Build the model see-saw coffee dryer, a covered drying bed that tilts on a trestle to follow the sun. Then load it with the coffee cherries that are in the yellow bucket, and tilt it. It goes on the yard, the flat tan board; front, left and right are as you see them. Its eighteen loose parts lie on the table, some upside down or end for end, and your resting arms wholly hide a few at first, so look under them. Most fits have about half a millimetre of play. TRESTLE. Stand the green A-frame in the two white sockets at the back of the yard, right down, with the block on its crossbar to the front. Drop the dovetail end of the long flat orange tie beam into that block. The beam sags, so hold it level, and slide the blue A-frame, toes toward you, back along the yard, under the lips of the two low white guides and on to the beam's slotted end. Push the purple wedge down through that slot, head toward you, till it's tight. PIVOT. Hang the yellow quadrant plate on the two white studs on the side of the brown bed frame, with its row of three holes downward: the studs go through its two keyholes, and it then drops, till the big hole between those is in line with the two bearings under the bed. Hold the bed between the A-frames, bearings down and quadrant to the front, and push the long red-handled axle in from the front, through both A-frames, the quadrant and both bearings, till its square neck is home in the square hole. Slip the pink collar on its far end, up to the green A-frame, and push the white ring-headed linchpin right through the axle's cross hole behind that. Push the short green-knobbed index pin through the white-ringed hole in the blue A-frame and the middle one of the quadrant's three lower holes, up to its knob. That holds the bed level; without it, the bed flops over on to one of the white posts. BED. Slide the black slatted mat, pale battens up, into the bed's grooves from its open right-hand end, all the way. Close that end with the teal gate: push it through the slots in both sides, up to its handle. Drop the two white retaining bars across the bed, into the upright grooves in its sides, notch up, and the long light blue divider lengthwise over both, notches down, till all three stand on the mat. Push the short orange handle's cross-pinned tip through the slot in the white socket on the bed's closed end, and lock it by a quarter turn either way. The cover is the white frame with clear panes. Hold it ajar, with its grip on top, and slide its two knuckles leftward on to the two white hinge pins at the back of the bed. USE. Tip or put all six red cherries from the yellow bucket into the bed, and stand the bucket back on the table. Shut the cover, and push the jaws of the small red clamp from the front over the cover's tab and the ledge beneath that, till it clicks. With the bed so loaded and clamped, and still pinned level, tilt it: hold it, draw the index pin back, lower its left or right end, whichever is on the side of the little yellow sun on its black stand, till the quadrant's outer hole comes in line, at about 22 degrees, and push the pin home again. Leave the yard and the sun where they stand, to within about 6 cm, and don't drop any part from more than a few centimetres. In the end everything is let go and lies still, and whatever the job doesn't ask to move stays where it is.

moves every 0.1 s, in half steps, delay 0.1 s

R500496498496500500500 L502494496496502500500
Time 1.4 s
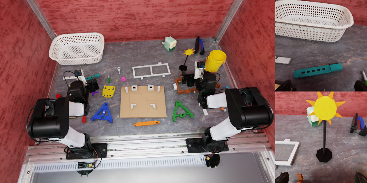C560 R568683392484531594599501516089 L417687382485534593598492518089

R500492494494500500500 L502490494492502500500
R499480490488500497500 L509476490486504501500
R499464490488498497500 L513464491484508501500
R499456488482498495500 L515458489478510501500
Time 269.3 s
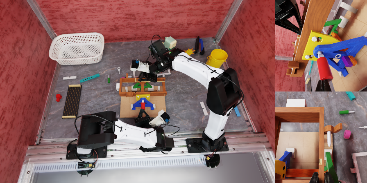C560 R494671369435576500498499600007 L497678329485528595538590480000

L507506512
L507506512
L509504513500502494500
L509504513
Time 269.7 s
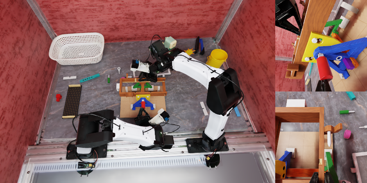C560 R494671368435576500498499600007 L497678331485528595538590479000

L509504515502500494500
L509504517502498492500
L500500500500500500500
hold
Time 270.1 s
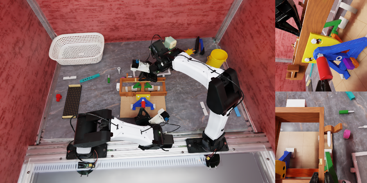C560 R494671369435576500498499600007 L497678331486528595536591478000

hold
hold
hold
hold
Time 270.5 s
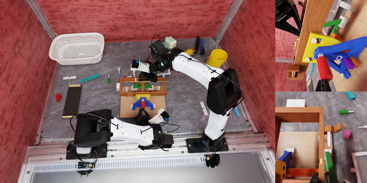C560 R494671369435576500498499600007 L497678331486528595535591478000

R498500496 L502500502500500502500
R496500496 L502500502500500506500
R498502496 L502500504499500516500
R498502496 L504500504499500524500
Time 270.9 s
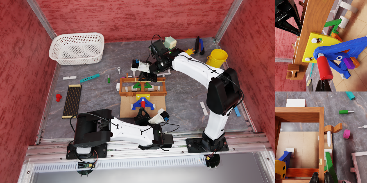C560 R494671369435576500498499600007 L496678331485528595535591478000

R498500496 L506500504500500532500
R498500498 L508506502500500538500
L504510502500500542500
L502510502498500542500
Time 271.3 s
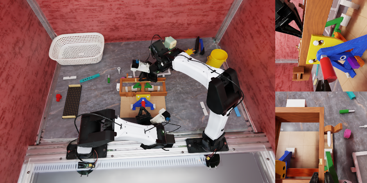C560 R494672369435576500498499600007 L497677332482526595524595479000

L502510500498500540500
L502510500498500540500
L502512500498500540500
L500512500498500538500
